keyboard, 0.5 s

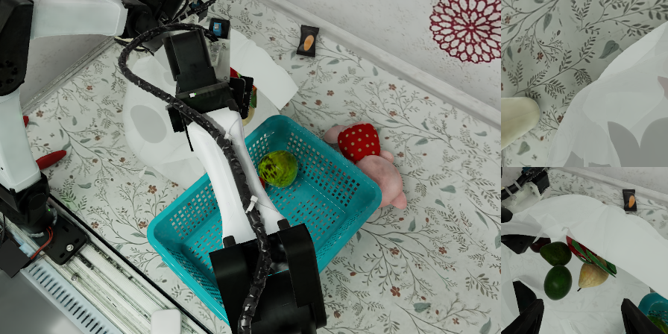R -57 610 495, 7 68 73, 99 6 -16, 76. L -168 729 688, 13 87 48, 68 27 -68, 3. Camera 795, 0 88 48, 100 0 0

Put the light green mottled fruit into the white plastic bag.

R> d94 f31 s62 k3 j5 z16 L> x3
